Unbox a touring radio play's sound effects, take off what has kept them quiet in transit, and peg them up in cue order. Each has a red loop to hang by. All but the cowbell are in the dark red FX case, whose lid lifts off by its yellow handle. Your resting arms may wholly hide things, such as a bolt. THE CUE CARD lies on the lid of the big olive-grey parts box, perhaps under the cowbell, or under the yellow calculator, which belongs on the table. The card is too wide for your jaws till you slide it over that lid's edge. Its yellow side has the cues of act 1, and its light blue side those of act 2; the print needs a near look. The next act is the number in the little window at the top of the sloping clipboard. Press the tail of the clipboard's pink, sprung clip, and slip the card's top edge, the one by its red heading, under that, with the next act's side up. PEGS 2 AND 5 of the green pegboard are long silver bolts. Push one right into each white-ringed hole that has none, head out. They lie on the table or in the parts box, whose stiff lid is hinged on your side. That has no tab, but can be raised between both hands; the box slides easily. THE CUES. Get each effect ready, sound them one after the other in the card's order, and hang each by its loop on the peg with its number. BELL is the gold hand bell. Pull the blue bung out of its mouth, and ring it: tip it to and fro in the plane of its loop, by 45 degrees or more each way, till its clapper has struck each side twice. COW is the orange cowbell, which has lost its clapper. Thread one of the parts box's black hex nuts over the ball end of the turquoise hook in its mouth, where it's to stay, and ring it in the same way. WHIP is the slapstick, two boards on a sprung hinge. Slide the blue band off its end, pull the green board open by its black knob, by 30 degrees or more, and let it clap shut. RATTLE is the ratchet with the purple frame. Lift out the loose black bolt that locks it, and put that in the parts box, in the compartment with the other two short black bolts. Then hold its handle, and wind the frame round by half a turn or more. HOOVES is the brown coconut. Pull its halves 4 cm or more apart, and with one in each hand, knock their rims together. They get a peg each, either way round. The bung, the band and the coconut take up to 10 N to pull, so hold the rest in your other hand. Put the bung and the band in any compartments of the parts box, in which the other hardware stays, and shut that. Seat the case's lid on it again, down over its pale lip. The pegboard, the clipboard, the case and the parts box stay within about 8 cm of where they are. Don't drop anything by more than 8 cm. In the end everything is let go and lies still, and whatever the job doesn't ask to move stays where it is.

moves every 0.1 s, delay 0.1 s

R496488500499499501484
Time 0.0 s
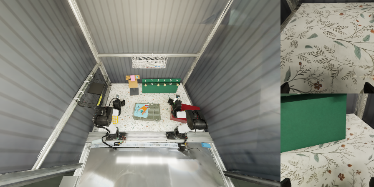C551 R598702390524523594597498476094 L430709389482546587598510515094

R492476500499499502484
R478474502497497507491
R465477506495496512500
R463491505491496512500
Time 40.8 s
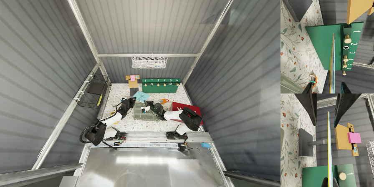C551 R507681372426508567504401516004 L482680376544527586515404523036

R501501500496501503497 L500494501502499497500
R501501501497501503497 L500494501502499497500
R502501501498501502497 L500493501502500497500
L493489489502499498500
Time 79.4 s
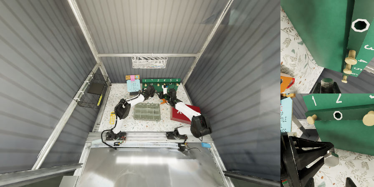C551 R544677392450534579586529542038 L538679406549547573512413548015

L499496499
L498496499
L498496499
L499498499
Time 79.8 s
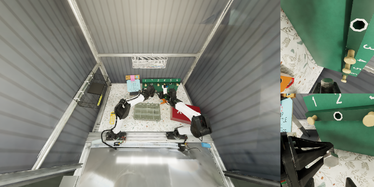C551 R544676392450534579586529542038 L538678406550546573512413547015

hold
L499504500
L499505500
L499505500
R497501506500499500500 L500504500
R493502511499498501500 L500505500
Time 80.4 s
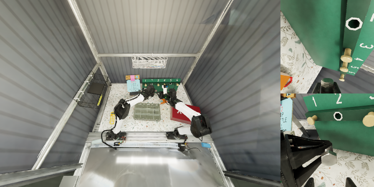C551 R544677392450534579586529542038 L538677406550546574511412547015

R494501511 L500504500
R492495512 L499504500
R491487513503498502500 L499504500
R491485514504498502500 L499504500
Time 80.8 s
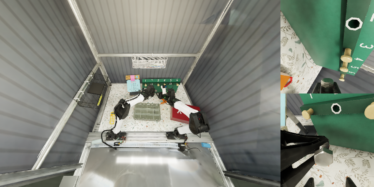C551 R543681394449538577586530542038 L538677406550546574511412547015

R492487510503498502500 L500504500
R492489508503499502500 L500504500
R491489508503499502500 L500504500
R490490511503499502500 L499504500
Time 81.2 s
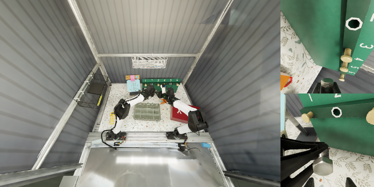C551 R542681397448537577585531542038 L538677406550546574511412547015

R490490511503499501500 L499504500
R490489510503499501500 L500504500
R492489508 L501504499
R494489506 L502504498
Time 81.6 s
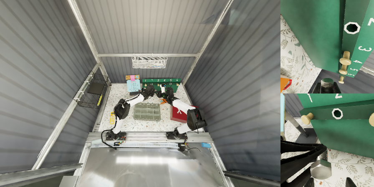C551 R541682399448537577585531543038 L537677407548546575511412546015

R495489505 L503504497
R495489505 L503504497
R496490505 L503504497
R497493503 L503504497
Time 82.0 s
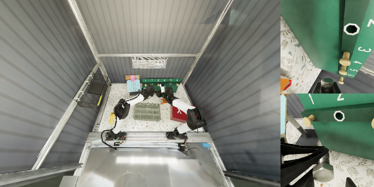C551 R540680400447535577585531544038 L537677407548546575511412547015

R499497500501500500463 L500503499
R499499500500500500463 L500503500
R502499501500501500478 L499502501
R502499500500501500478 L499502501
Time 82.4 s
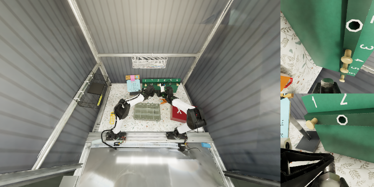C551 R539679400447534577584531544023 L537677406549546574511412547015

R502499500500501500478 L499502500
R502499501 L499502500
R501499500 L500502500
R501499500 L500502500
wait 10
L500501500499500500520
L500502500499500500520
L500501500499500500517
R498499498 L498501502
R496499497501496500490 L497500504
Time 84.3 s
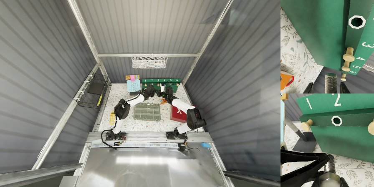C551 R540680401450535579586531541023 L538678405550547573512413547033

R496499497501496500490 L498500503
R496499497500496500490 L499499502
R497499498 L499499502
R498499498 L494493494
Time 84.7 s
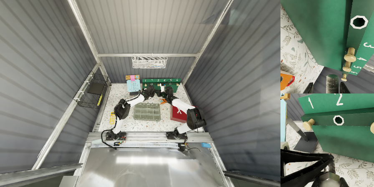C551 R540679400448535578585531542023 L538678405550547573512413548033

R498499499 L488488486
L485483478502499499500
R500497501 L484473472504498498500
R503494505503502500490 L490467474507496496500
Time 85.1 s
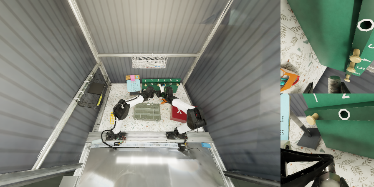C551 R538681398445537575583532545023 L535680402549549572513414550034

R504494505504503500490 L498467476510495495500
R518496508505504499490 L500470486510495494500
R532499510506506497490 L497473495508496495500
R532502508505505497490 L494472502507496495500
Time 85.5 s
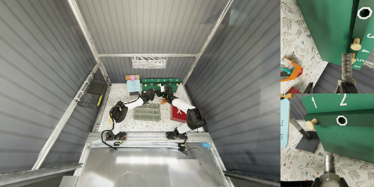C551 R541678401448534578585530544023 L536678394548547574513413547034

R533507506504504496490 L492471505507496495500
R532512503503503495490 L492471504507496495500
R535516503503503495490 L493472503506497495500
R539516504503504495490 L494475502505497495500
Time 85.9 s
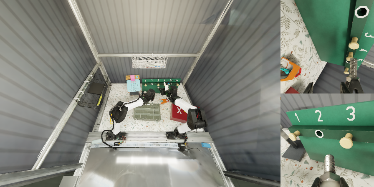C551 R554676406456529585589523538023 L536676394548545575511412545034

R538515504504503495490 L495483502504498497500
R535515504504502495490 L497495502
R535517505503502495490 L499504501
R535520506503502495490 L500507500
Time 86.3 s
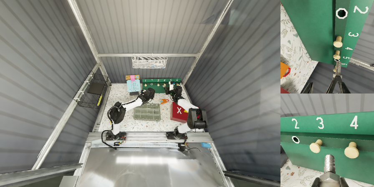C551 R569674410465523591593515533023 L535669394548539579506409541034

R535523507501502495490 L501506500
R532526506500502496490 L501505500
R527525505500501496490 L501505500
R521523504500500497490 L501505500
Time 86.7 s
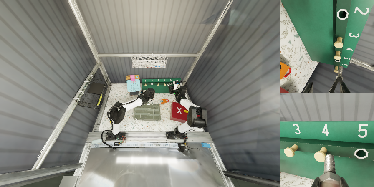C551 R584674414473518594596507527023 L535670394548539579506409541034

R516522503499499498490 L501505500
R510521501 L501504500
R508520501498499500490 L501504499
R506520501 L501504500
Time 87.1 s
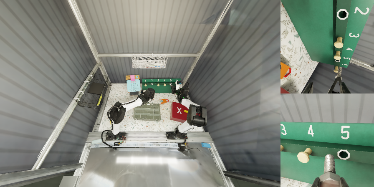C551 R589675416475516595597503525023 L535670394548539579506409541034

R506520501497499500490 L501504500
R506521501497499500490 L501504500
R506520501497499500490 L501504500
R506520501497499501490 L501504500
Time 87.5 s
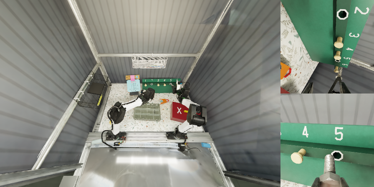C551 R592675417476514596597501524023 L535670394548539579507409541034

R505520501496499501490 L501504500
R502519501496498501490 L501504500
R499519500496498502490 L501503500
R498518500496498502490
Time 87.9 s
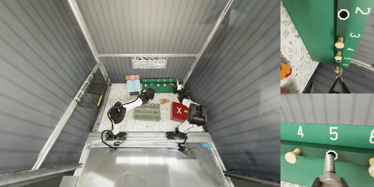C551 R594676417477514596597500523023 L535671395547540579507409541034

R498518500496498502490
R498519500495498502490
R498519499495498502490
R498517499495499502490
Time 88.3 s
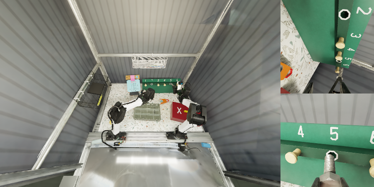C551 R594677417476514596597500524023 L535671395548540578507409542034

R498512498496499502490
R499509498497499501490
R499508498
R499508498
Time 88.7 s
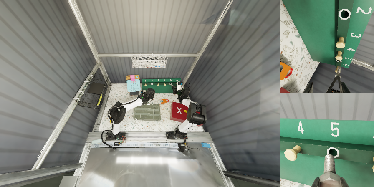C551 R594678417475515596597501525023 L535671395548540578507409542034

R499507498
R499506498
R500505499
R500502499
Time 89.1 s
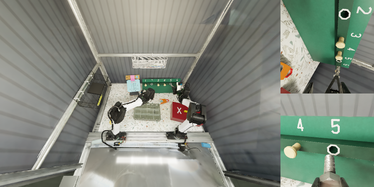C551 R594680417475517595597502525023 L535671395548540578507409542034

hold
hold
hold
hold
